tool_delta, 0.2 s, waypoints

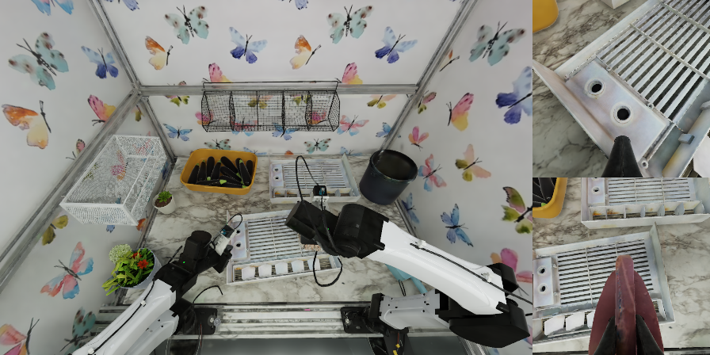R 138 544 262, 1 82 57, 100 0 -2, 17. L -135 731 266, 46 69 56, 78 0 -63, 0. Camera 802, 0 77 63, 100 0 0

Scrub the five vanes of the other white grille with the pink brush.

R519527505501502500483 L492500500500496500500
